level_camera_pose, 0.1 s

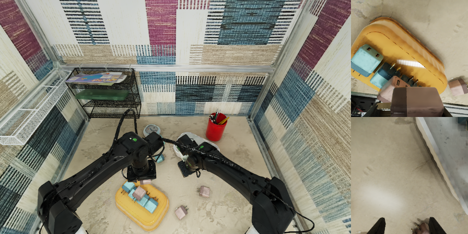R 65 726 350, -10 96 25, 88 -3 47, 48. L -127 669 277, -2 100 -3, 99 3 14, 60. Camera 840, 1 73 69, 100 -1 0
R516682338490596525588497547048 L468667319498600497599503514060

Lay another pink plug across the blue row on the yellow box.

R514679329486594530588497548049 L463664317499600498595501531020
